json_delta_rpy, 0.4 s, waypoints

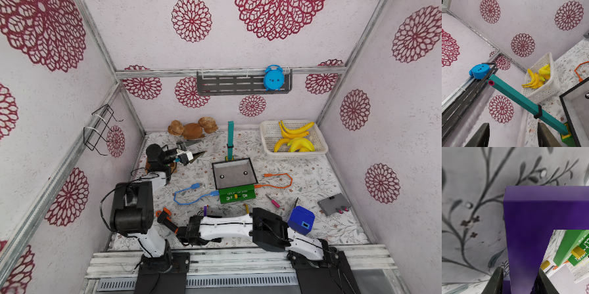R 145 73 27, 49 -36 -80, 84 -4 54, 30. L 384 152 283, 28 -95 9, -57 -24 -79, 48. Camera -121 67 881, 64 -1 -77, -3 -100 -2

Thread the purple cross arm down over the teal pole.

{"right": {"position": {"x": 0.3, "y": 1.3, "z": -0.4}, "rotation": {"roll": 0.1, "pitch": 0.1, "yaw": 0.0}, "grip": 0.30}, "left": {"position": {"x": 0.3, "y": 0.2, "z": -0.7}, "rotation": {"roll": 0.3, "pitch": 0.0, "yaw": 0.2}, "grip": 0.53}}
